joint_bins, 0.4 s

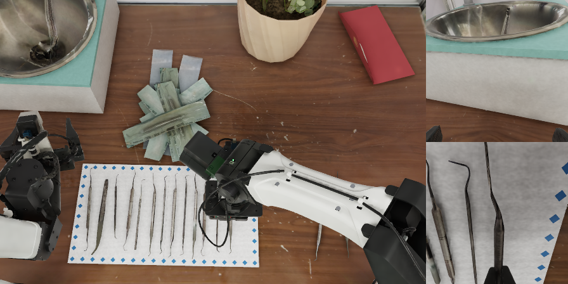R joints 52 103 70 -52 -1 54, 197 -49 44, -1 1 -100, -2 -100 -1, 5. L joints -5 92 10 70 -18 2, 354 327 96, 95 22 -21, 20 -97 -10, 92. Camera -2 -1 850, 40 -1 -92, -1 -100 1

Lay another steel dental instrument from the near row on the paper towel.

129 132 124 136 128 128 0 128 128 128 128 128 128 255
